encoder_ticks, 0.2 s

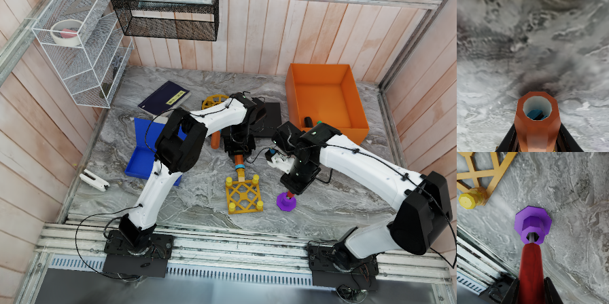R joints 44 83 66 -74 1 -7, 172 -148 127, -2 -2 -100, 76 -65 0, 23. L joints -38 135 110 -73 9 -48, 317 22 24, -18 -3 -98, 18 -98 0, 29. Camera -186 33 894, 52 3 -85, 7 -100 1
2544,2995,2799,1203,2061,1965,23,1616,3582,3301,1222,2148,1501,29

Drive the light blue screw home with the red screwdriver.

2545,2998,2783,1224,2061,1965,12,1616,3582,3301,1222,2148,1501,19
